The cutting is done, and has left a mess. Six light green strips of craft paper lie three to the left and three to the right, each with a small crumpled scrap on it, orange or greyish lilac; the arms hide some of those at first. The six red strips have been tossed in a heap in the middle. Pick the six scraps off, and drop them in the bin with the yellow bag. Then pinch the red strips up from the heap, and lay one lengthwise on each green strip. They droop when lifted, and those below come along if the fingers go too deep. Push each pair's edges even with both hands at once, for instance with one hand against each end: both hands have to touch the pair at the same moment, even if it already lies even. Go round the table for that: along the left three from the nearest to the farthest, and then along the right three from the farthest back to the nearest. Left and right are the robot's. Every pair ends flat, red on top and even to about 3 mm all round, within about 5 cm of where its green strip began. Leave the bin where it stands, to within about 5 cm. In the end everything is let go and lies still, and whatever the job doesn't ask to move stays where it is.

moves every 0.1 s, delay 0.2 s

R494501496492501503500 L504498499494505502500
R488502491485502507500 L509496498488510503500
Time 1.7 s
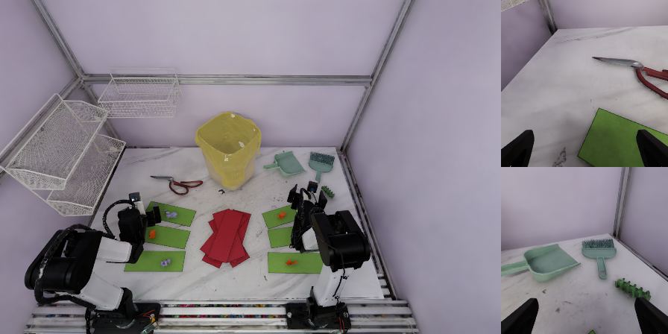C551 R561700384530515594595501470093 L394712372473540588596513524093

R482500487480504510493 L514490498483515504494
R480498486478506512493 L517487499481518505494
R482508483473507511493 L518495495477519505494
R484519477469508511500 L519505489473519506500
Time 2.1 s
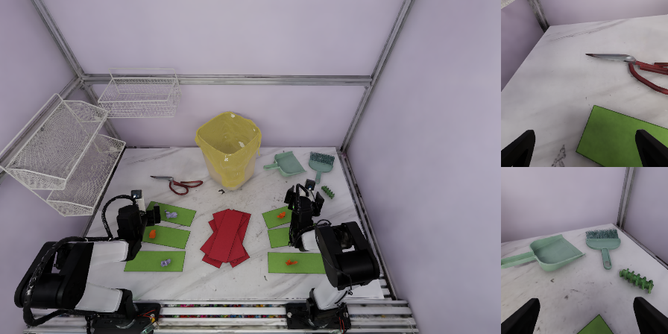C551 R555697383527529592595504470087 L397707372480548586598518513088

R486521473468508510495 L520507486472519506495
R486518471468508510500 L520504485473519506500
R487514471470509510495 L519500485475520505495
R485510471471508511500 L520499485476520505500
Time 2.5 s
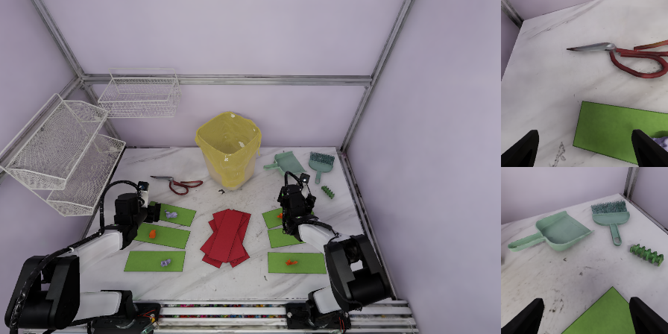C551 R548701379526556579593506465081 L401707371489566574597525492082

R484511471470507511494 L521500485475521505495
R484514471469506511500 L521503485475521505500
R484517470468506511495 L519506484474520505500
R483516468468506511500 L518507482474520505500
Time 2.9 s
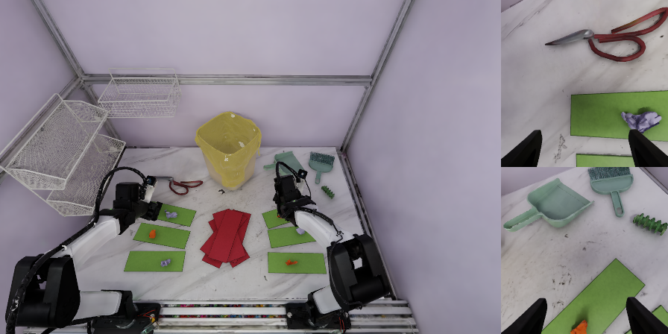C551 R544700375523573564591507459075 L405704371496577563593526473077

R483514469468506511495 L517506482474520505494
R483511469468505511500 L517504482474520504494
R484510470468505511494 L516504482474520504494
R485509469468505511500 L515505481474520504500
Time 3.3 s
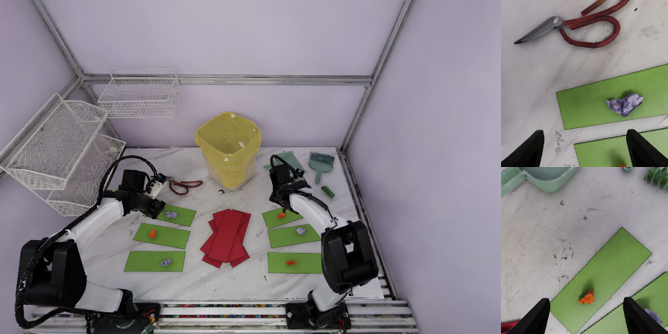C551 R537703371515591538588506452069 L410705369501591542583523449071

R487508470471505510495 L513506480476518504495
R490506471474505509500 L511505479478515503500
R493504472477505507500 L509504479481513502500
R494503476481504506500 L508502482484511502500
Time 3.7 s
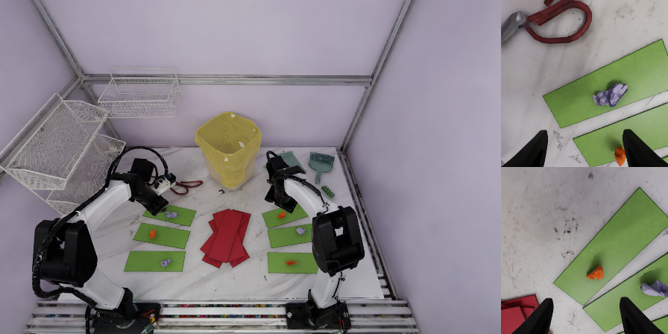C551 R532706367505599515586503449062 L414705368501597524572515433065

R497501480486503503500 L509503483484511502500
R500500484489502502500 L510503484483512502500
R502499487492502500500 L510504484482512503500
R502499490494502500500 L507503484485509502500
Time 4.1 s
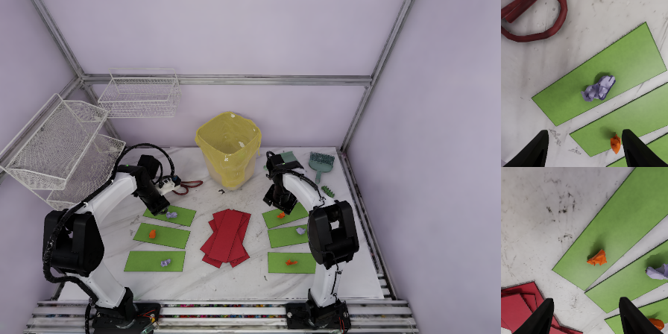C551 R530706364500600505585503447062 L415706367501599513566510425065

R503500490494502499500 L504502483488506501500
R503500491495502499500 L500500484491503501500
R503500492495501499500 L500499487493502500500
R502500495497501499500 L501499489495502500500
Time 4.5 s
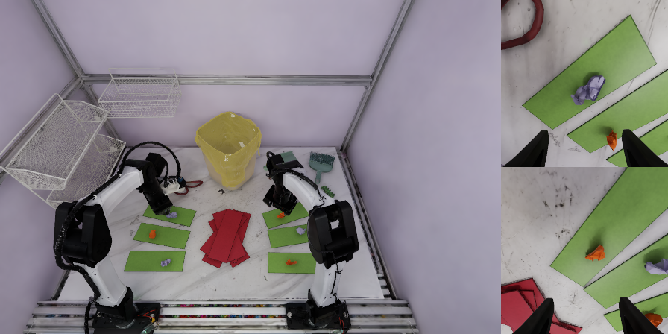C551 R530706363500600502584502446062 L417707366499600504560504420065

R501500497 L501500490495501500500
L501500491496501500500
L501500494497501500500
L502500497
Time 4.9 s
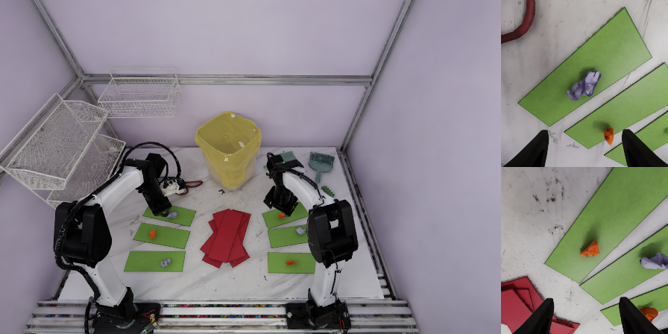C551 R530706361500600499584499445062 L417707364499600500559501419065

hold
hold
hold
hold
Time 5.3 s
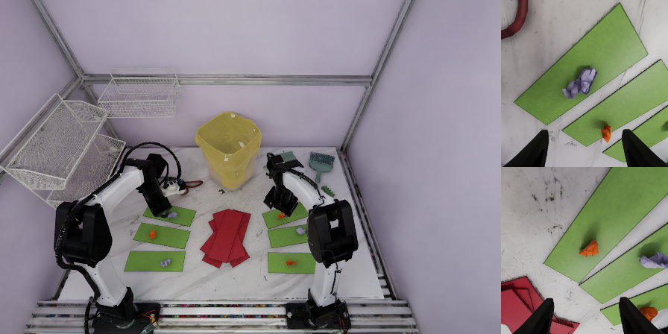C551 R530706361500600499584499445062 L417707363499600499558500419065

hold
R503504503500507500500 L502504503500508500500
R506509505500515500500 L503508505500516500500
R508513507501521500500 L505512507500522500500
R510515508501525500500 L505513508501526499500
R509517506500526500500 L505513509502527499500
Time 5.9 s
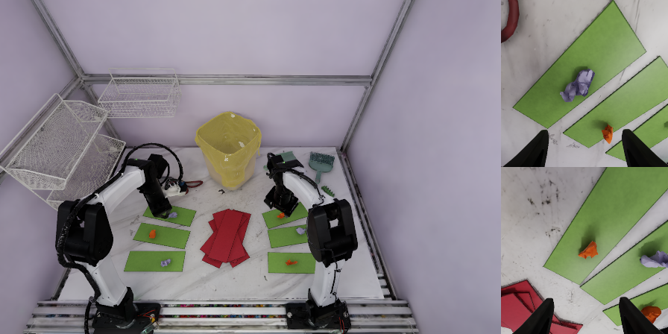C551 R531708362500600499578499437062 L418709363498600497549498413065

R509519504499526500500 L505513509502528499500
R509522502499526500500 L505515508501528500500
R508523501499525500500 L505517506500528500500
R506526500500518500500 L503523504500520500500
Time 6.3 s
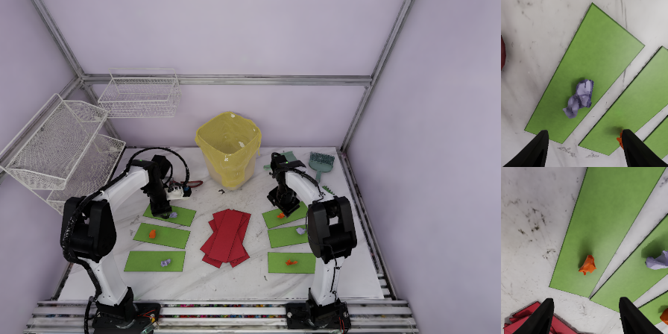C551 R534711365500600500560499420062 L419712366499600498525499403065

R504527500500511500500 L502525503501513500500
R503527499500505500500 L501526501501507500500
R502523500 L501524500500503500500
R502516500 L500517500
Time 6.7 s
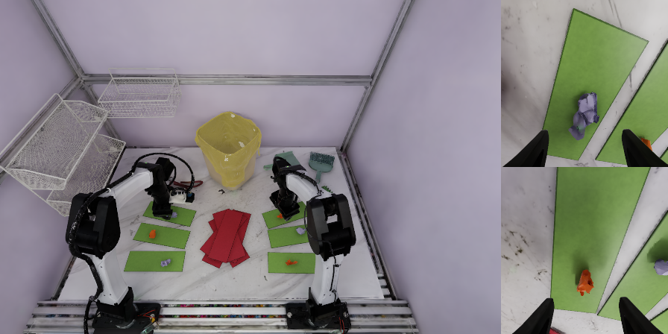C551 R535718365500600499548499412062 L420718367499600498509498400065

R502514500 L500514500
R502514498 L500513499
R503515496 L499514497
R503516495 L499516496
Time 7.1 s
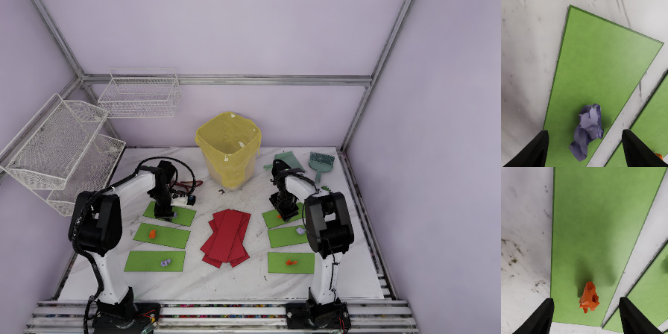C551 R535721366500600501548501412062 L421722368499600500508500400065

R503516496 L499516495
R503515496 L499515496
R503512496 L499512496
R502509495 L499509497
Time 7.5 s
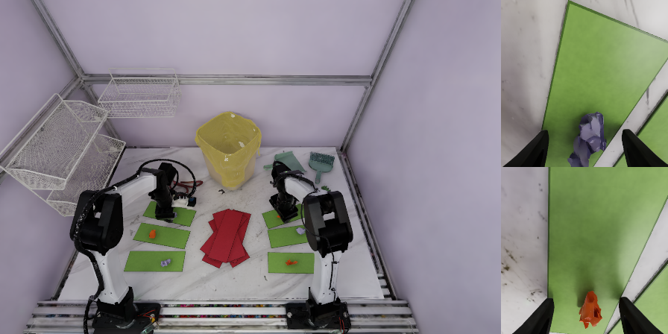C551 R535724366500600500547500412062 L421725368499600499508499400065

R502507495 L499507496
R503507494 L499506496
R503506494 L499506495
R503506494 L499506495
